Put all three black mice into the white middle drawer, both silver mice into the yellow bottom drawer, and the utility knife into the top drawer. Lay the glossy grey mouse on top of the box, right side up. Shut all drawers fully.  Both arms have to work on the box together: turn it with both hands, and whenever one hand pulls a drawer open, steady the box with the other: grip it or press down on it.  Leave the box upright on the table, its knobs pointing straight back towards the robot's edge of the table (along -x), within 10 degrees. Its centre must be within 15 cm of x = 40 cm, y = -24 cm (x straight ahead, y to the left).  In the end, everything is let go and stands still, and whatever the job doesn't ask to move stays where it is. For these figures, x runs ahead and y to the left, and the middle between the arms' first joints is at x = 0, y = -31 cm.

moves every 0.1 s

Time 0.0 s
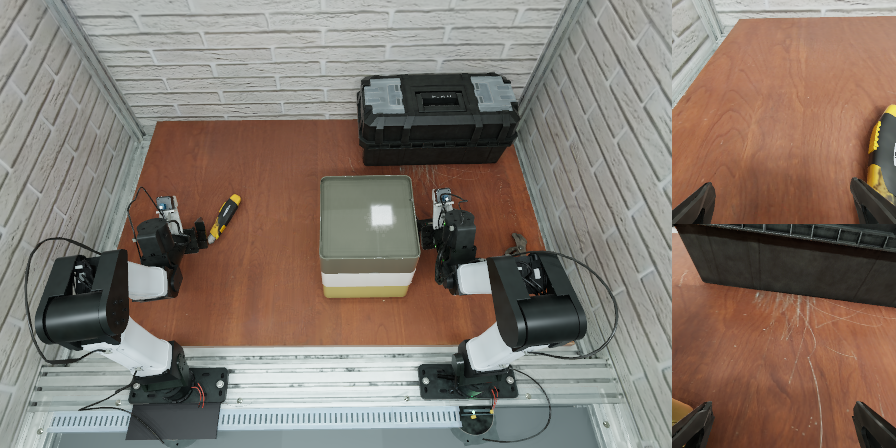C559 R560711384495547588599490510092 L401714380485547587599506513092

R498497492500496500495 L511496502500505500495
R495494485499492501495 L522493505501510499495
R494488470499487501491 L540483510501520498491
R494483461499483501491 L552473516502528497491
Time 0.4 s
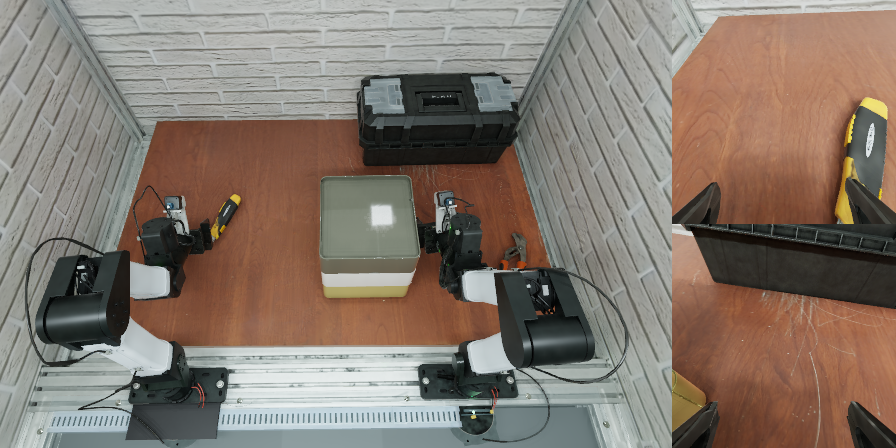C559 R560709380492546588599491514084 L406715380492549587600505506085

R494482452498480501491 L560461522504534497491
R491486447495478501491 L565458523504537496491
R487491442492477501491 L568462520502538496491
R484497438490476501491 L569465517500538496491
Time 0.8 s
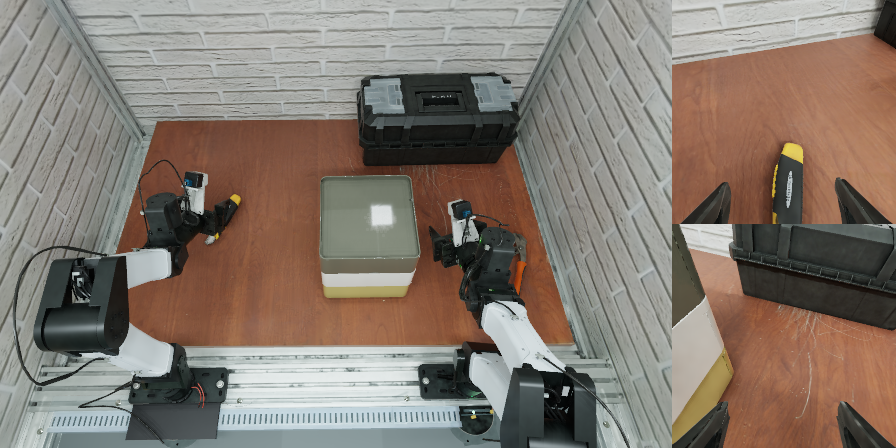C559 R562695365477540589595489529069 L426701391527543586595502469070

R480502434488476502491 L570469515500538497491
R477503433487475503491 L571475513499539497491
R471499434488474504491 L572484509497539497491
R468491436490473504491 L572487506497539497491
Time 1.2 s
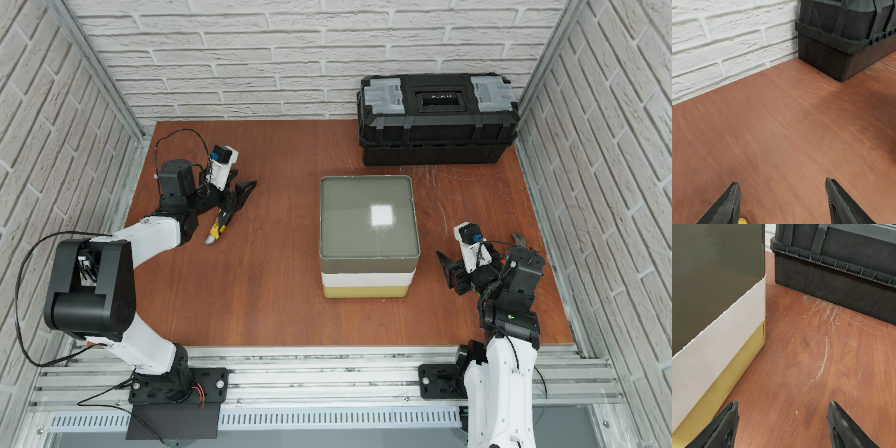C559 R561691348464544582589488545056 L446691399558539572578501437057

R460491436491472505491 L572489503498540497491
R454491436492471506491 L572491500498540497491
R444492439493469507491 L570497496498540496491
R439492443494469507491 L569501491498540496491
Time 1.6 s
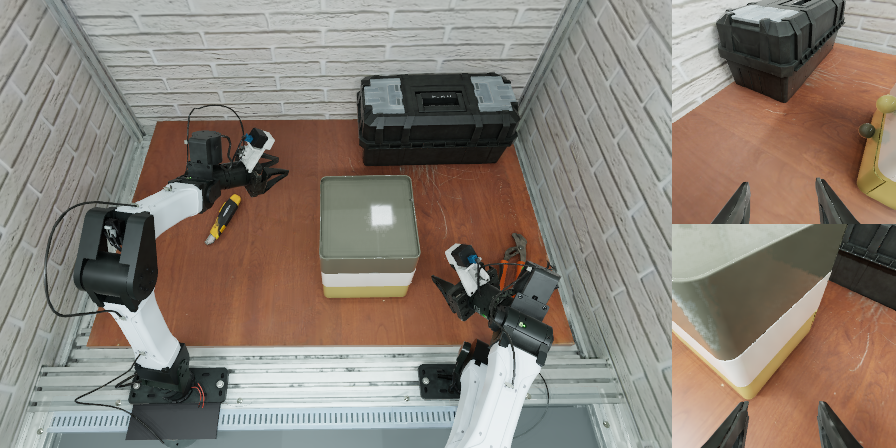C559 R552689333447549569576492565043 L469687403581537545549500413044

R444495456496473507491 L556505486498534496491
R454496469496479506491 L543506484498529497491
R467499482494487506491 L533505483498524497491
R474503491493492504491 L530503486499523497491
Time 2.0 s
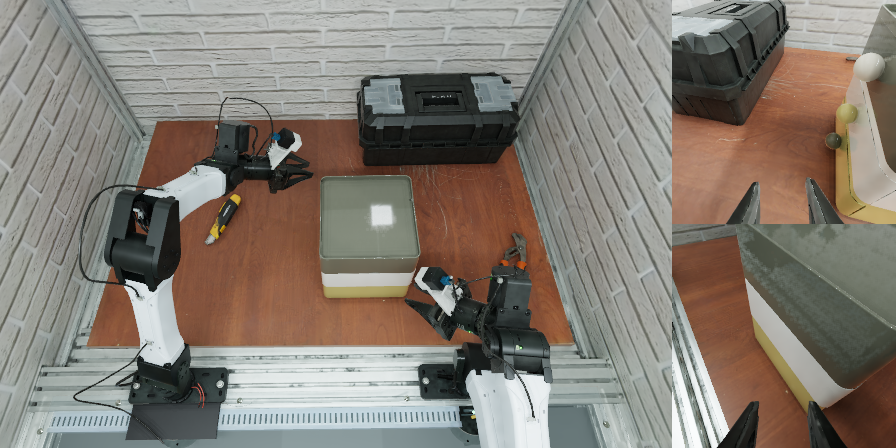C559 R535687321426548548552495585030 L483689402591535522523500403031

R474507502494494503491 L535506483499527497491
R472508510496494503491 L541510479498532496491
R477507517498499502491 L538512474497528497491
R484505522499504502491 L528513470495522497491
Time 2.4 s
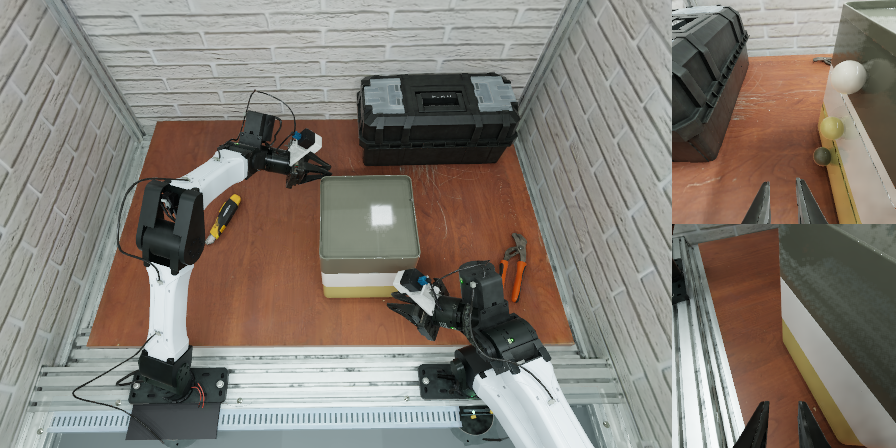C559 R526691320421550535541501591016 L496691400594533499498503400017

R492498519502506502492 L512509474494514498491
R497495514502505503493 L504502484496508498493
R499495508502504502495 L499498493497505498494
R500498504501502501495 L499498494496503498495
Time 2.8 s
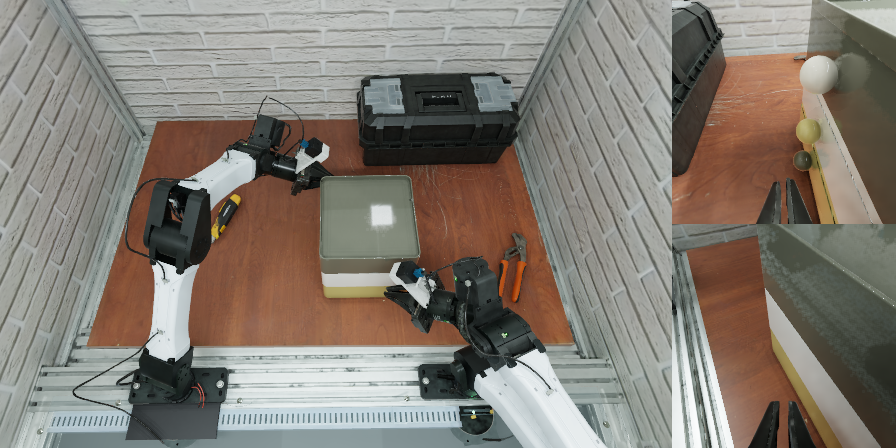C559 R525690324422548540545500589003 L498693396594534492491501400004

R500500502500502501495 L499498496496503497495
L499499496496502497500
L499499497497502498500
hold
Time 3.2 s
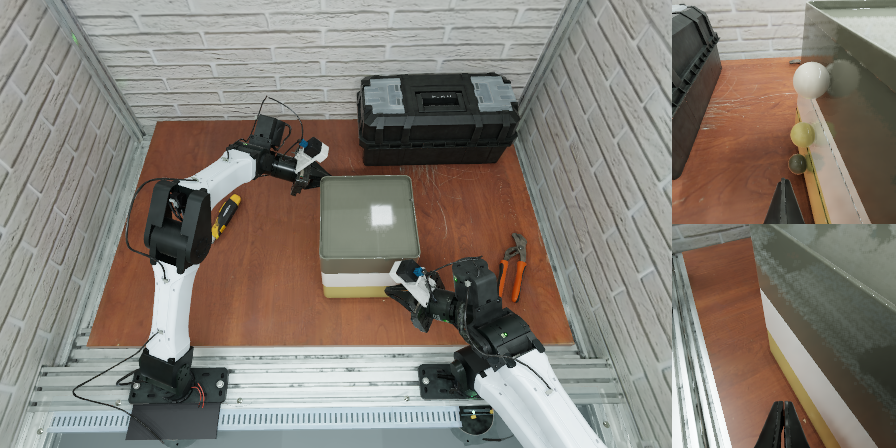C559 R525691325422548541547501589000 L499692395594532489489499401000

R499499500500499500506
hold
hold
hold
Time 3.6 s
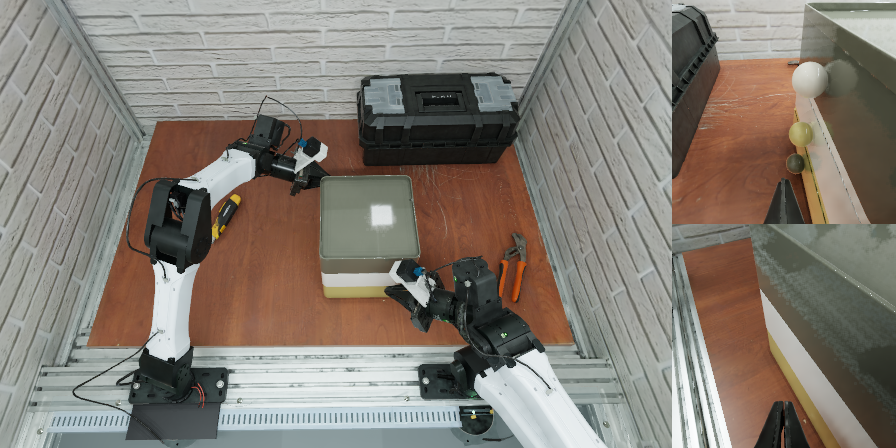C559 R525691325422548541547501588000 L498692395594531488488498401000

hold
hold
hold
R500498499
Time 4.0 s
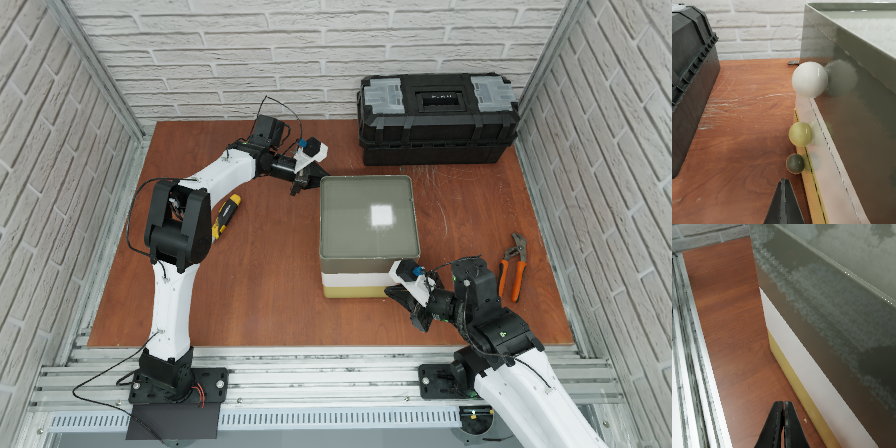C559 R525691325422548540547501588000 L498692395594531488488498401000

R500498499
R500498499
R499498499
hold
